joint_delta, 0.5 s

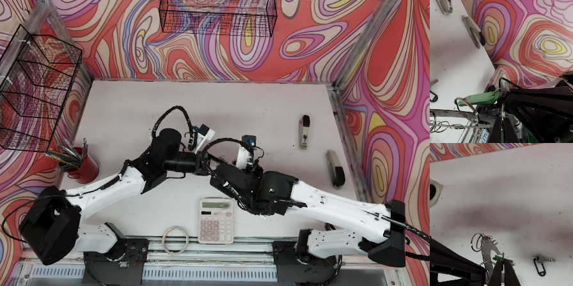R joints 70 72 65 -50 43 61, 209 -71 237, 77 13 -62, 1 -98 -19, 2. L joints -40 78 43 17 46 -52, 207 -36 225, 1 -98 -22, -39 -21 90, 2. Camera -123 -5 932, 50 0 -87, 1 -100 1

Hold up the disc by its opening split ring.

R499501498510504497498 L489512516502482490498
